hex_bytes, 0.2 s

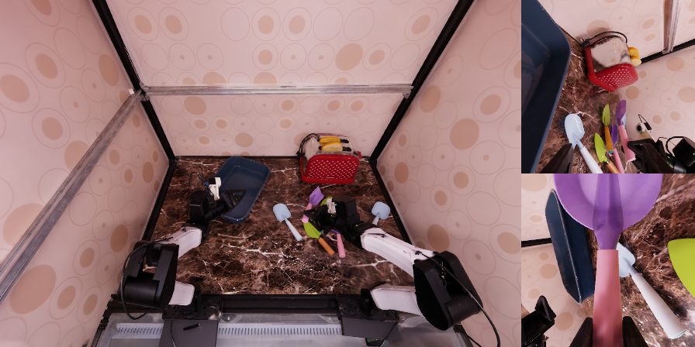R 192 781 429, -61 59 54, 44 81 -39, 23. L -82 713 482, 73 19 66, 41 -89 -20, 55. Camera 905, 0 77 64, 100 0 0

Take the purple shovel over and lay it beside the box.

64767E9119E760383AFFF7278F09246F16185E1629
